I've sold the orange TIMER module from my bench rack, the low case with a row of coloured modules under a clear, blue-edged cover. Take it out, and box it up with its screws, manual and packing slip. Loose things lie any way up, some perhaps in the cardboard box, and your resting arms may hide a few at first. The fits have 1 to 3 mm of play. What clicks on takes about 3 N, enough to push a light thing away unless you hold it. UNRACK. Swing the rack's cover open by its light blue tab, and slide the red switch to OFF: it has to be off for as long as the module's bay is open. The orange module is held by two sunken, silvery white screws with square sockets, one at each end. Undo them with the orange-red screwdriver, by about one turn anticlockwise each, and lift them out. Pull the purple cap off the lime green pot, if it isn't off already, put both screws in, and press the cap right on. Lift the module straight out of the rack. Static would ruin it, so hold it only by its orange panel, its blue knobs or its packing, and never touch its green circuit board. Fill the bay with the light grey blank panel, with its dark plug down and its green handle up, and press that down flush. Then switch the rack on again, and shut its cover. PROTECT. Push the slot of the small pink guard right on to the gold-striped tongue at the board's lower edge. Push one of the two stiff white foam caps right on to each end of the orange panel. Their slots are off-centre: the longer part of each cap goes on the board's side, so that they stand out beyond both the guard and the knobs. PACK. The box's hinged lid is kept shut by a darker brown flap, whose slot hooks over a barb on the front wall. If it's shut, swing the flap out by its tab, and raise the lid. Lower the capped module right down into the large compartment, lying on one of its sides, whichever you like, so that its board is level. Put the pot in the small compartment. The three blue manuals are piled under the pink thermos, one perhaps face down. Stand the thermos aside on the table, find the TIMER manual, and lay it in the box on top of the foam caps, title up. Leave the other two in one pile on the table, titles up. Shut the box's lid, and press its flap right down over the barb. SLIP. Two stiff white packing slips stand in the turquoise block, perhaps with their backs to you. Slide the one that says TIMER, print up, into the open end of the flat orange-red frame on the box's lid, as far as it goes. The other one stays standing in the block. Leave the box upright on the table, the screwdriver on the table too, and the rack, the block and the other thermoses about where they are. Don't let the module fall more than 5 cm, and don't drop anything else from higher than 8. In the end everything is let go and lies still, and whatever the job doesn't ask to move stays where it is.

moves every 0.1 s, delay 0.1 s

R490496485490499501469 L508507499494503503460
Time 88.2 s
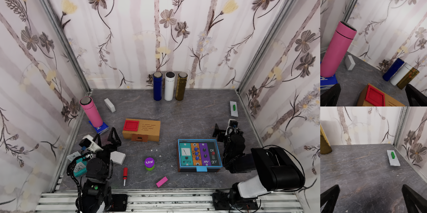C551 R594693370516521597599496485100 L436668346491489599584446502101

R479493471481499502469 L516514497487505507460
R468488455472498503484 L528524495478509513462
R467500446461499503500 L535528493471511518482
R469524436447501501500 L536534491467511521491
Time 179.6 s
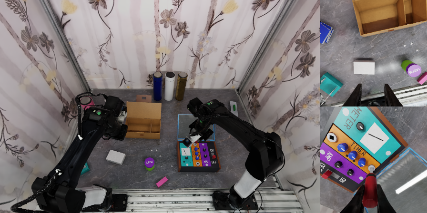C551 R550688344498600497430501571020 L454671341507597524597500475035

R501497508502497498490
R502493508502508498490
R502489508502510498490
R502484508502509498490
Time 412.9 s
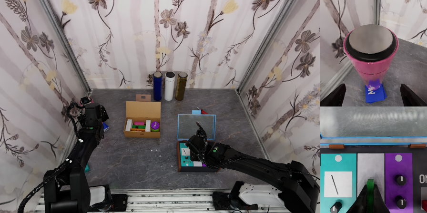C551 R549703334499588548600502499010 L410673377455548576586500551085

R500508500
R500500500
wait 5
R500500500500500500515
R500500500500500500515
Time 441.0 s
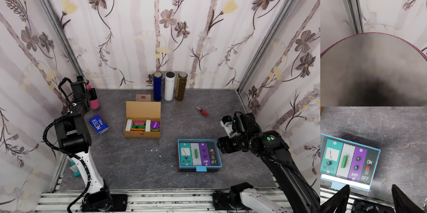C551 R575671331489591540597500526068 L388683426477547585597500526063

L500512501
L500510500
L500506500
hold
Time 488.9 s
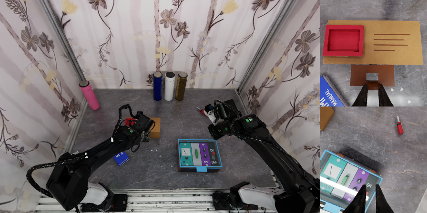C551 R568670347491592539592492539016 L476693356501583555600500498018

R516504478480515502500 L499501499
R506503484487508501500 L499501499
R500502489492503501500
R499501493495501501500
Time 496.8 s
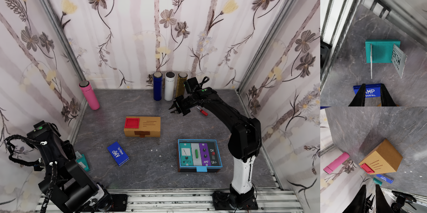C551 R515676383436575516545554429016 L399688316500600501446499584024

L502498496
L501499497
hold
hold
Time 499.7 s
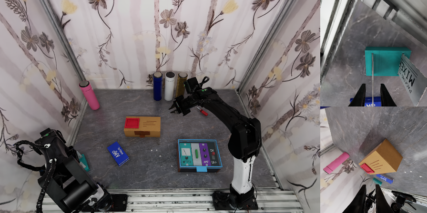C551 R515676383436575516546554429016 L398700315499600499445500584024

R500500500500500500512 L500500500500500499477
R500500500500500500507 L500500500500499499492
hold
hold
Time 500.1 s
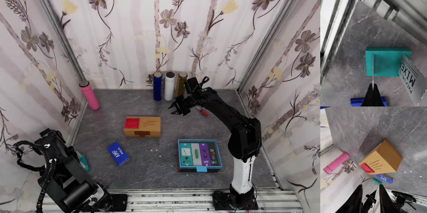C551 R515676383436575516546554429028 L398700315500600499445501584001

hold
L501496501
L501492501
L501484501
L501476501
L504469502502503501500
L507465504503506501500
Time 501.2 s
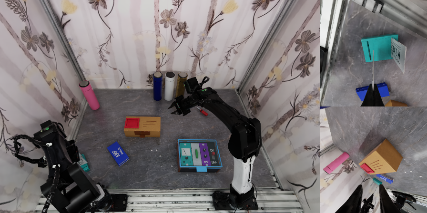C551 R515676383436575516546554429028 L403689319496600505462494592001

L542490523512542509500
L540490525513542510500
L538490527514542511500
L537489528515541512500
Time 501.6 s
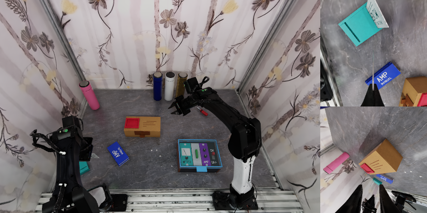C551 R515676383436575516546554429028 L418686325493598517506483598001

L535489529516541513500
L535489529517541513500
L534488531518541514500
L535487532519541515500
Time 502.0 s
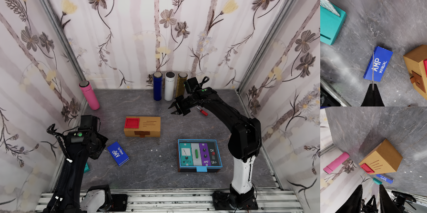C551 R515676383436575516546554429028 L431684332495595531550475583001

L536486534520540515500
L537486534522540515500
L537485535523540515500
L539484536524540515500
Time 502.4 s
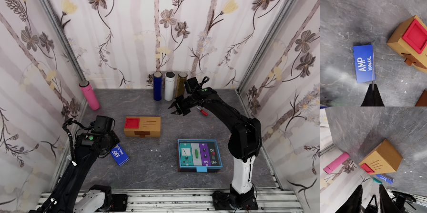C551 R515676383436575516546554429028 L444684339500590544582475551001

L540481538526540515500
L542481538527540515500
L543482538527540515500
L545482539528540515500
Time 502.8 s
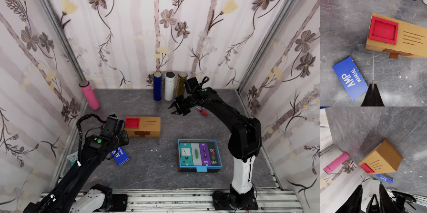C551 R515676383436575516546554429028 L455683346509582557598482509001

L547480539530540514500
L550478538531541513500
L553476537533541512500
L555475537534541512500
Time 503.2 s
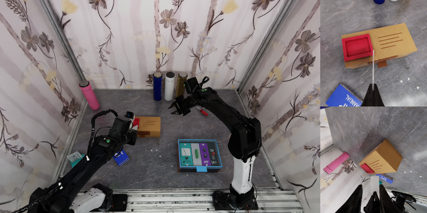C551 R515676383436575516546554429028 L468684356522572566594503465001

L557474536536541511500
L558475535537541510500
L559474534539541509500
L560470533541541508500
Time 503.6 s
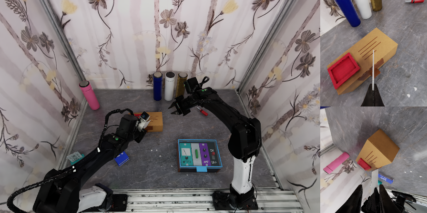C551 R515676383436575516546554429028 L482686364539561569572525436001

L555467529539536506500
L549463524537531503500
L536459517530521499500
L526458512524514496500
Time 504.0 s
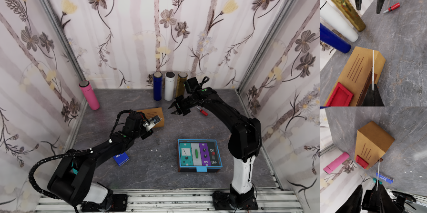C551 R515676383436575516546554429028 L492689370553553566550544425001

L519458509519509494500
L515462508515506494500
L513466507513505494500
L512469505511504494500
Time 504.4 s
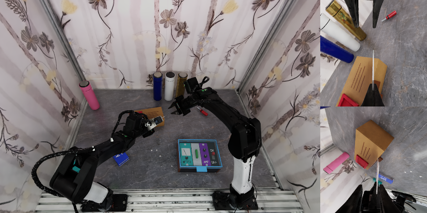C551 R515676383436575516546554429028 L494685372557546567544551427001

L511472504509504495500
L508479503507503496500
L505485501505502497500
L502492500
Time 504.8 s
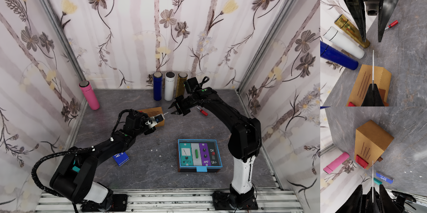C551 R515676383436575516546554429028 L497679373561539569544555429001

L500497499
hold
hold
L499502499
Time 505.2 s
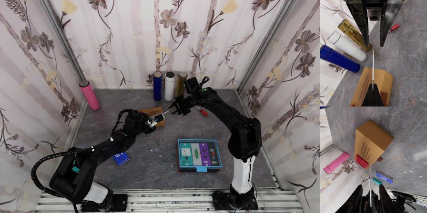C551 R515676383436575516546554429028 L498678373562537569544556430001

L499503499
L499503499
L499504499
L499503499
L499503499
L499503499
L499503499
L499504499
L499504499
L499503499
L499503499
L499502500
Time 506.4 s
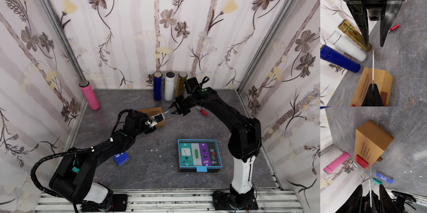C551 R515676383436575516546554429028 L497678373562537569544556430001

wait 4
R498503502
R496506504500501500500
R491512506
R488517508499502501500
R489519508
R491524508497503499500
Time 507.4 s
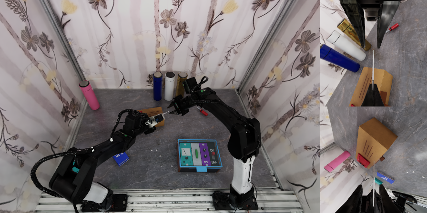C551 R512675384434573518545557431028 L497678373562538569544556430001

R492526507496502499500
R493526507496502498500
R493525506497502498500
R495522506497503498500
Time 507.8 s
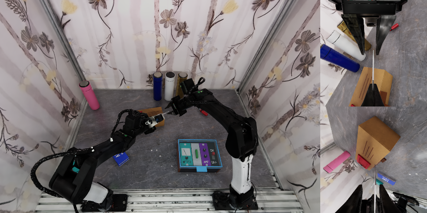C551 R510679385434574517545556431028 L497678373562538569544556430001

R494520506498503499500
R495522507497503499500
R496523506497502498500
R497522506496502498500
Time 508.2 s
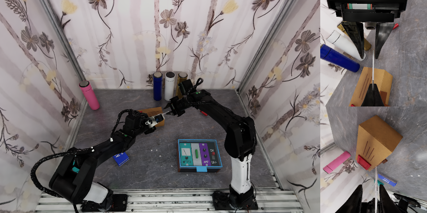C551 R508680385434573518545557431028 L497678373562538569544556430001

R499519505497502498500
R499516505497502499500
R499514504498502499500
R499514504498502499500
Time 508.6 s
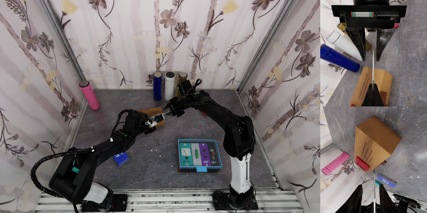C551 R508682385434574517545556431028 L497678373562538569544556430001

R500513503498502499500
R500511502498502499500
R501507500
R500503500
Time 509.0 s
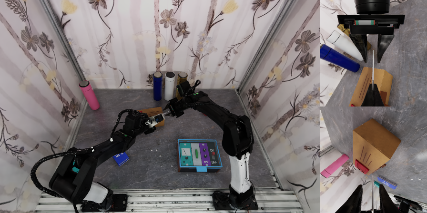C551 R508685387435574517544555429028 L497678373562538569544556430001

hold
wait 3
R500499498
R498499497
R497498497
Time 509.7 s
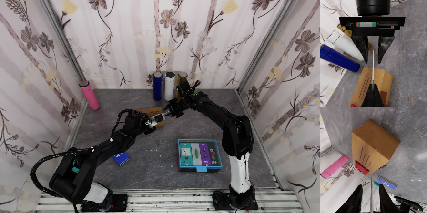C551 R507685386436575517544554428028 L497678373562538569544556430001

R496496497
R498496498500500501472
R500496500501500501472
R501496500501500501490
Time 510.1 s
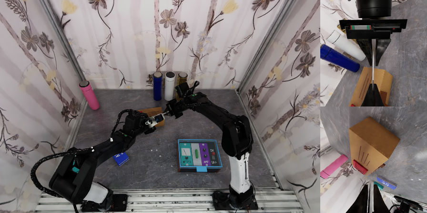C551 R506686385436575516545554429006 L497678373562538569544555430001

R501496500
R501495500
R501495500
R501495500 L501499500500500500524
R501495500 L501499500500500500524
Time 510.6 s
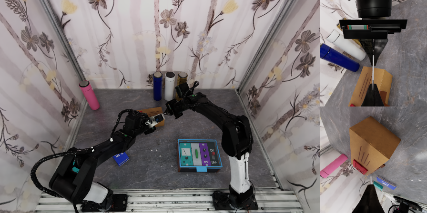C551 R506686385435575516545554429001 L497679373562538569544555429004

R501495500 L501499500500500500517
R501495499
R500495499
R500496499
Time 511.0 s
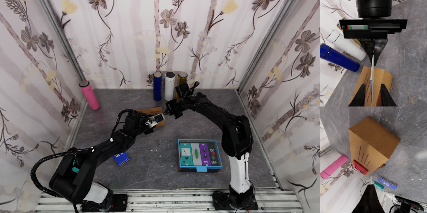C551 R506686385435575516544554428001 L497679373562538569544555430024

R500495499 L496497495
R501496499 L492494490
R498494503508498499500 L483491483498499499540
R495492507515496499500 L477491478494498499540
R491490515527493498500 L478499490482495497531
R486487522536490498500 L481508503470491495511
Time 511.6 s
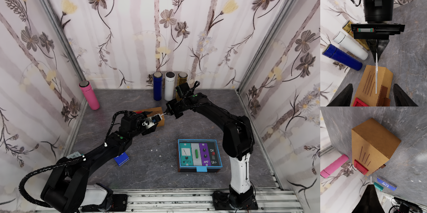C551 R506685386436574520545558432001 L493673369561537570546555431066

R482484527543488498500 L486516514461488492506
R481481532547487499500 L487518516456486491500
R481477534549488499500 L487523514453486490500
R481474535551488499500 L487524511451485489500
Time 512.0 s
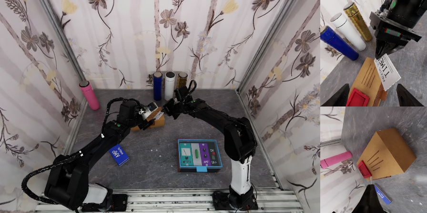C551 R503685390434566536554575460001 L489672376556552564558531424074

R480471534552488499500 L487524509451485489500
R480468534552487500500 L488523506451485489500
R481470530547489500500 L489521502455487490500
R483477526541491500500 L490519497459488491500
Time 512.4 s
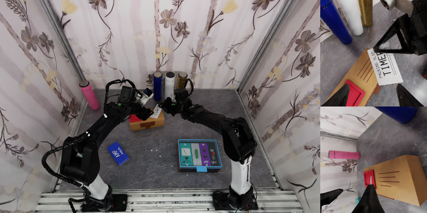C551 R498677398428544554557582508001 L485674386553571546571492431074

R488492519527494499500 L494517490470492493500
R492505513516497499500 L497514486479495495500
R494512508508498498500 L499512485486498497500
R495513506505499499500 L500508491491499497500
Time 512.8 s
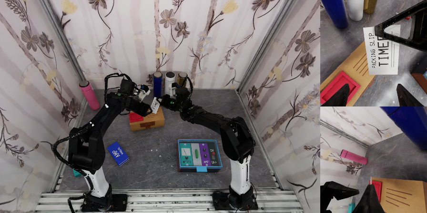C551 R496672401425532558555579527001 L483677385553577536575477438074

R496515506503499499500 L500506495493499497500
R496516506 L501505496494499497500
R497516504 L500505498495499498500
R498510502 L499503499497499499500
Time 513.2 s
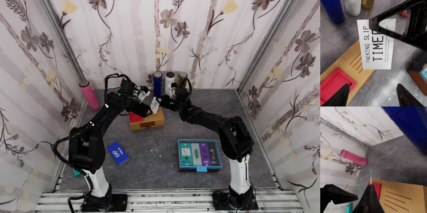C551 R495675402425532558556577530001 L483678383555578531575471440074

hold
R499496500
R499497500
R499498500
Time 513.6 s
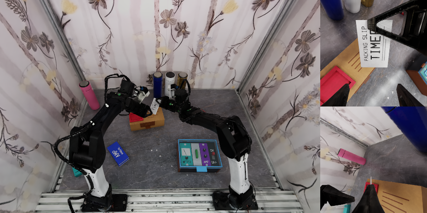C551 R495676403425531559556577531001 L483679383555578530575470441074

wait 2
L503502503
L506505505499500499500
L511511507
L515515508499500498500
L513512507
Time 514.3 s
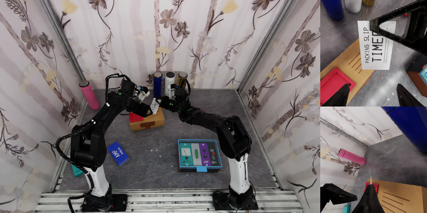C551 R495675403425531559556577531001 L483680385555578530576469443074

L514511506
L513510505
L512511504
L511512503
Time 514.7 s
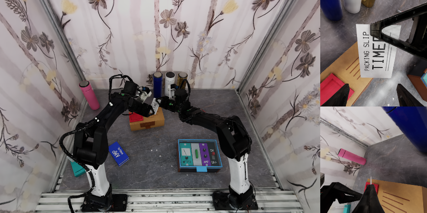C551 R495675403425531558556577531001 L486683387556577530575468443074

L509511502
L509512502
L509514501
L509514501
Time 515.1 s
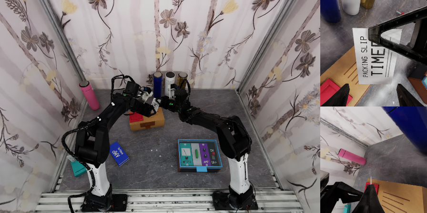C551 R495675403425531558556577531001 L488684388557577530575467443074

L507512500
L504511499
L503510499
L502510498
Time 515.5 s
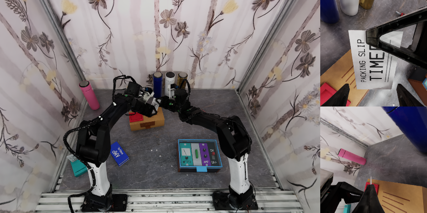C551 R495675403425531558556577531001 L489685389557576530575467442074

L502510498
L502510498
L502508498
L501505499
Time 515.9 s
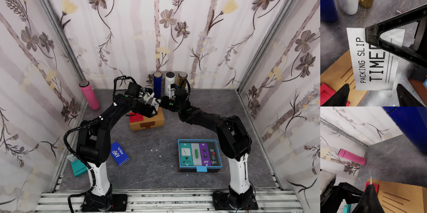C551 R495675403425531558556577531001 L490687388557577530575467442074

L500503500
hold
hold
hold
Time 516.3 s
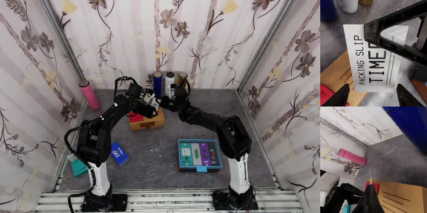C551 R495675403425531558556577531001 L490687388556577530575468442074

hold
hold
L500500499499500500479
L500500500499499500479
L500500499499500500488
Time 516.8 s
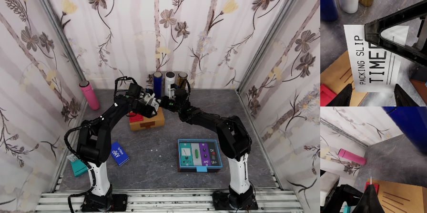C551 R495675403425531559556577531001 L490687388557577530575467442055

hold
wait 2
R501500500500500500519
R501500500500500500519
R501500500500500500514
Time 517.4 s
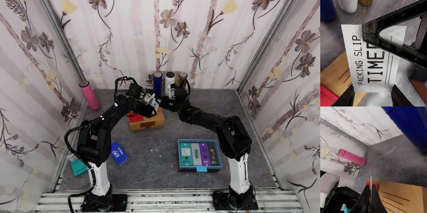C551 R495675403425531559556577531012 L490688388556577530575468442055

L500497501
L501495501
L502495502
R504499497 L502495502
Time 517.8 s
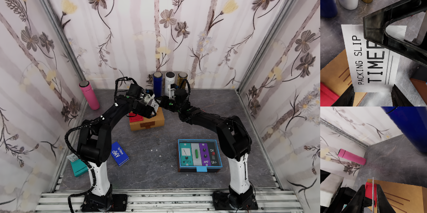C551 R495675403425531559556577531019 L490689387555578529575467443055

R508497493 L501496502
R517494486 L501497501
R524490478 L501498500
R524481479 L502498500
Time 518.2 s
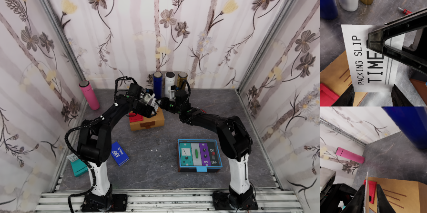C551 R496678400426534558557577528019 L490688388556578529575468443055

R522475485504500502500
R514480492504500502500
R508489494503500501500
R504494495
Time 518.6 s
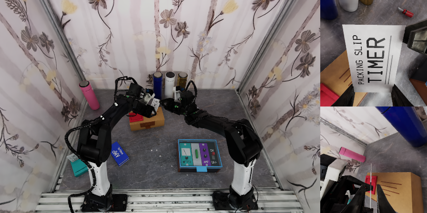C551 R502674397426533558557577529019 L490688388556578529575468443055

R504494496
R503493496
R503493496
R503492497
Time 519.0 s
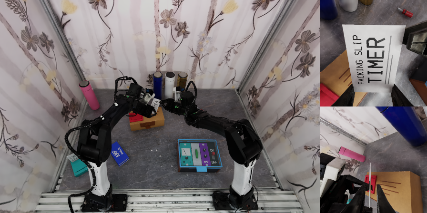C551 R502675396426533558557577528019 L490688388556578529575467443055

R502491498
R501492500
R501497500
R501502500
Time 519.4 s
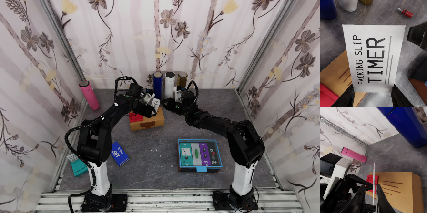C551 R502672395425531559556577530019 L490688388556578529575467443055

R501504500
R501503500
hold
hold
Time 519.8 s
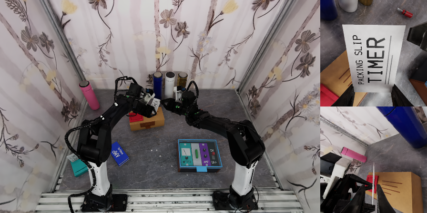C551 R503672395425531559556577531019 L490688388556577529575467443055

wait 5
L481502498500506506500
L463505496500512511500
L440510492498520518500
L424518487496525524500
R498507501502499493500 L418525479493530528500
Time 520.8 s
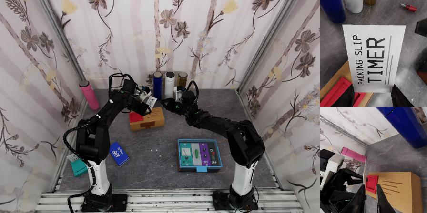C551 R503672395425531559556577531019 L480685391552581528572477435055

R497513502504497485500 L418527472492533530500
R496521503507496475500 L418526469491535531500
R494525505510496467500 L417523468490536531500
R493533506511496462500 L415521470490536531500
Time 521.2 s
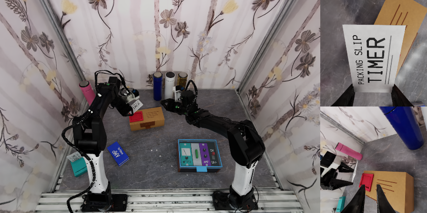C551 R503673396429538559566564538019 L451690389531594515554495416055

R492544503509495458500 L414520470489535531500
R495551503508496455500 L434521473489530526500
R499552504509496454500 L454521477490525521500
R502546504508497459500 L481519483491518513500
